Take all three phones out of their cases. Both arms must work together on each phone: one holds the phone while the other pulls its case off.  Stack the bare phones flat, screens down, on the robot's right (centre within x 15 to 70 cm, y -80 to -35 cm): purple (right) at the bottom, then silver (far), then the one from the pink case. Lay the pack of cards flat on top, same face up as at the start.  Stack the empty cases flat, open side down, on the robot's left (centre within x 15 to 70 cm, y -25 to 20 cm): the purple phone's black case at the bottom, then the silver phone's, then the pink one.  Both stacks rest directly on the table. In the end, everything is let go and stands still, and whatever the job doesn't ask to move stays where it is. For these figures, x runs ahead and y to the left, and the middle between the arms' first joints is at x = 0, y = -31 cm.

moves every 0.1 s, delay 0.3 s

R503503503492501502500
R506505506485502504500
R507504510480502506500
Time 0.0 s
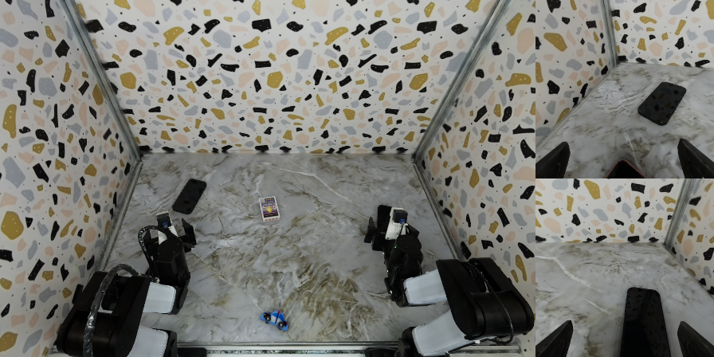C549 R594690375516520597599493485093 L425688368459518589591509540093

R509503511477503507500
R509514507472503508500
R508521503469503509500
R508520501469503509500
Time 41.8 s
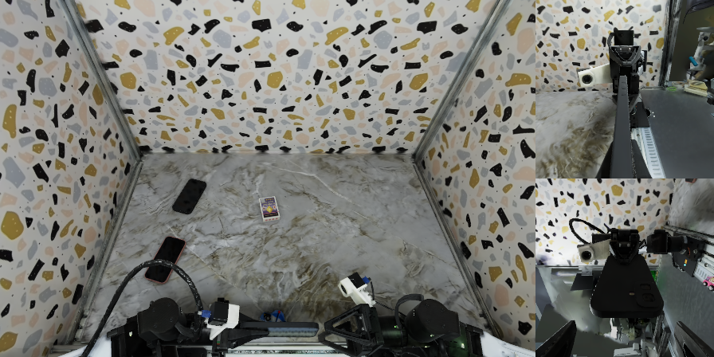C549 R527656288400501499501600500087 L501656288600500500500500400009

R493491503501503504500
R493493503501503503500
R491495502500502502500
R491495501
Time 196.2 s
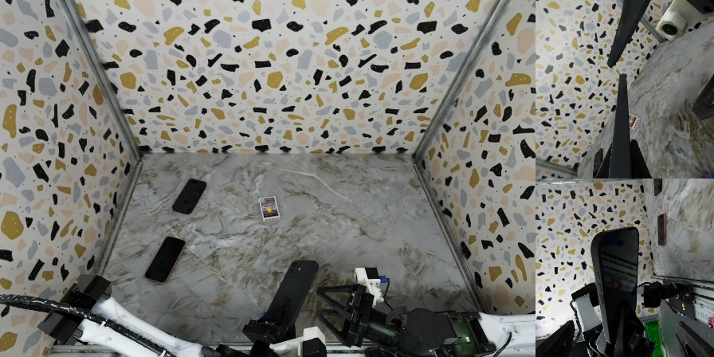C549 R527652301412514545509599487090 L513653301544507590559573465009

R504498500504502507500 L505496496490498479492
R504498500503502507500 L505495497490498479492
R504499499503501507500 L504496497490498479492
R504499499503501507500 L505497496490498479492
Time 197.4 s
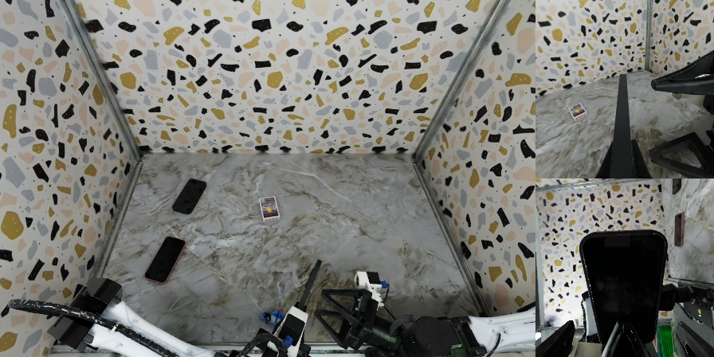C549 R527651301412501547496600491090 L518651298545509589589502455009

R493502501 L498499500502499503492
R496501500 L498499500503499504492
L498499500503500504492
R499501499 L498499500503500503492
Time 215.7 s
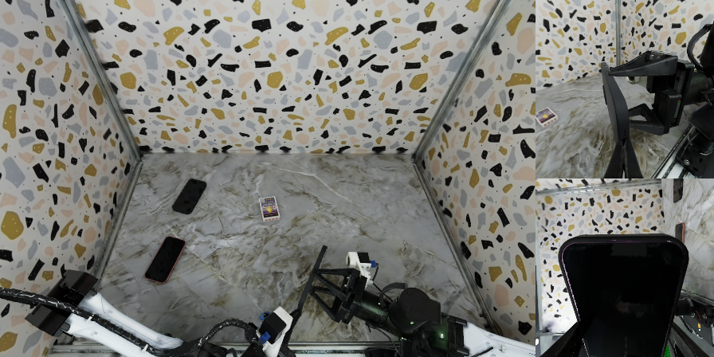C549 R525653313411500546496600492074 L516653295567508574574496433000

L500497500
L500498500
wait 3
L500499500500499500524
L500499500500499500524
L500500500500499500517
L499502501
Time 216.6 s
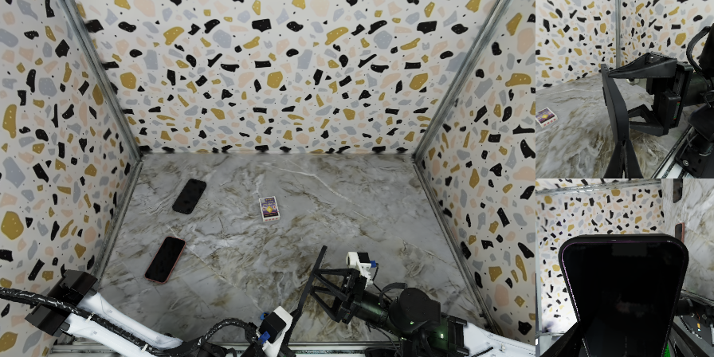C549 R525653313411500546496600492074 L517652295567508574574496433003

L499502501
L500502501
L500502500
L500502500
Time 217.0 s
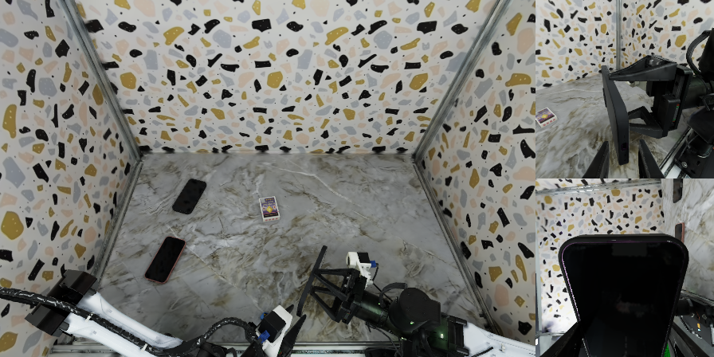C549 R525653313411500546496600492074 L517652295566507574575495434023

L500502500
L501502500
L501502500
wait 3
L500500500500504499500
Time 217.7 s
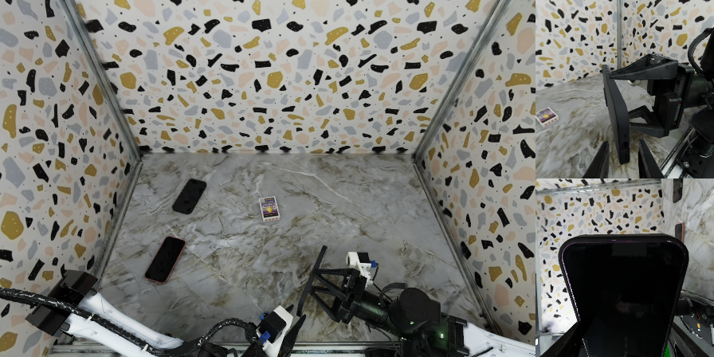C549 R525653313411500546496600492074 L517652296566508575575496434023

L500500501500507499500
L501501501500509499500
L501501501500511499500
L502502499501512499500
L503503499501513499500
L503502498501513499500
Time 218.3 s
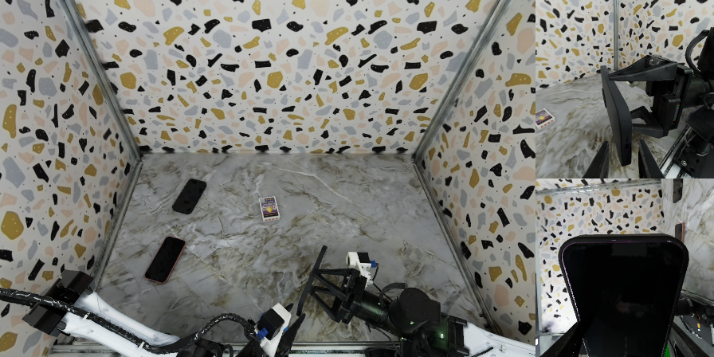C549 R525653313411500546496600492074 L516652296569507572572495431023

L504501498501513499500
L504500497500514498500
L503501497500514498500
L503501495501511499500
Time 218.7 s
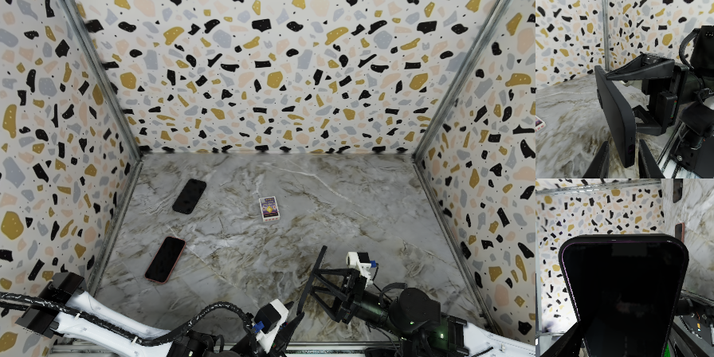C549 R525653313411500546496600492074 L516652297575507565566494425023

L503501495501508499500
L503502495501505500500
L501502497501504499500
L500502498
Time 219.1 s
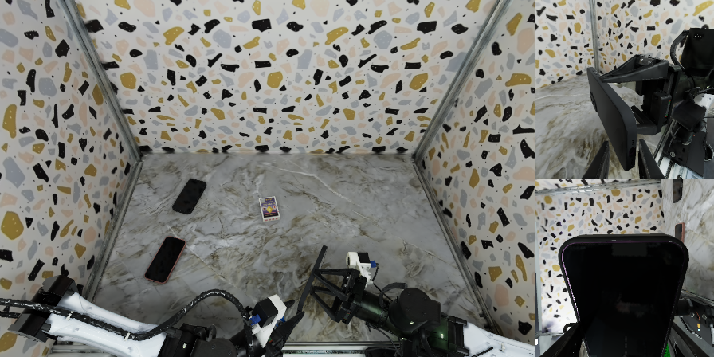C549 R525653313411500546496600492074 L517652297581507558559493419023

hold
L500497500
L500496500
L500498500
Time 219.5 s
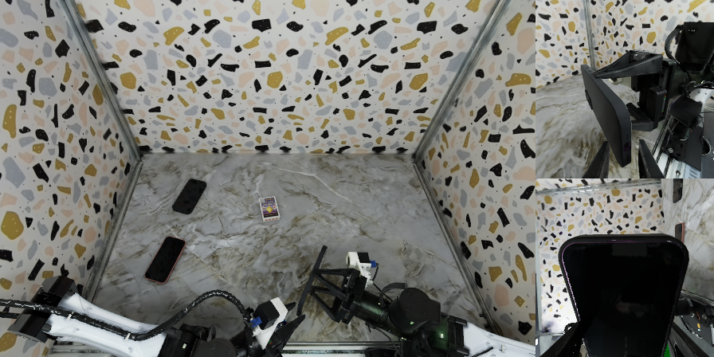C549 R525653313411500546496600492074 L517653296583507556556495417023

hold
hold
hold
L500501500500499501476
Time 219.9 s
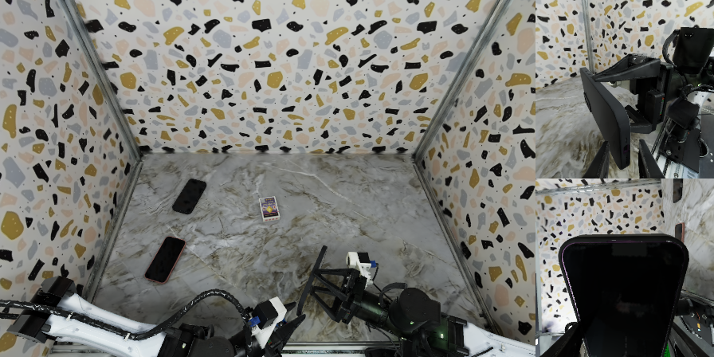C549 R525653313411500546496600492074 L517652296583505555555494417023

L500501500500499501476
L500501500500500501492
R499499498
R499499499
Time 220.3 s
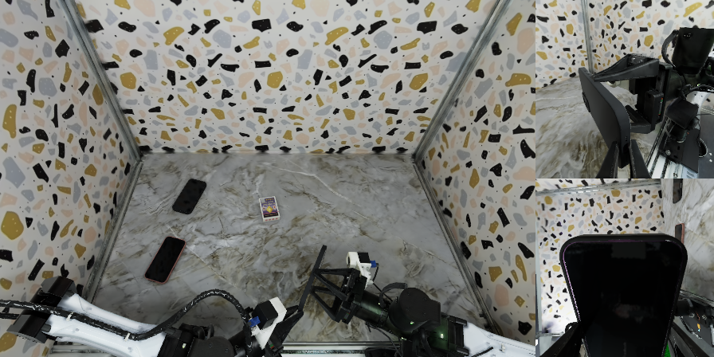C549 R526653313412500547496600492074 L517652296583505555555493417004

R499499498
R499499498
R499499498
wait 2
R499499499
R499498499
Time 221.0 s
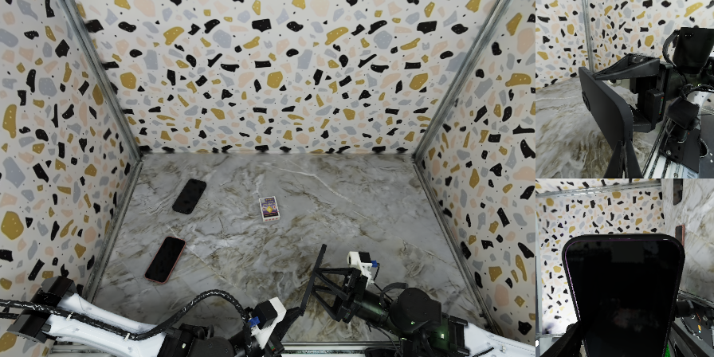C549 R526653313412500547496600492074 L517652296583505555555494417000

R499498499
R499498499
R499498499
R499498499
R500497499
R500497499
R500497499
R500497499 L500499501500499500524
